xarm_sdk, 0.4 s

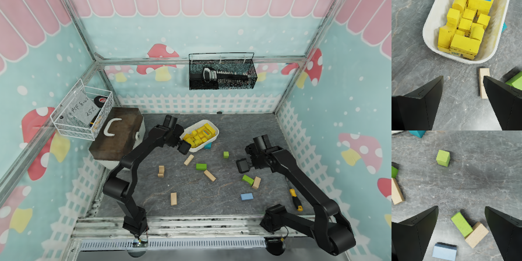R 249 -232 151, 41 11 -91, 26 -97 0, 60. L 386 127 137, 41 -31 -86, -61 -79 0, 49. Camera -124 53 887, 62 -2 -78, -2 -100 1
right.set_servo_cartesian([248.7, -232.5, 151.5, 179.8, -25.0, 15.3])
right.set_gripper_position(593)
left.set_servo_cartesian([385.8, 127.3, 136.8, -179.7, -30.7, -37.6])
left.set_gripper_position(485)

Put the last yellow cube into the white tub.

right.set_servo_cartesian([248.7, -232.5, 151.5, 179.7, -24.9, 15.3])
right.set_gripper_position(596)
left.set_servo_cartesian([280.6, 190.9, 154.6, -180.2, -25.3, -22.6])
left.set_gripper_position(599)
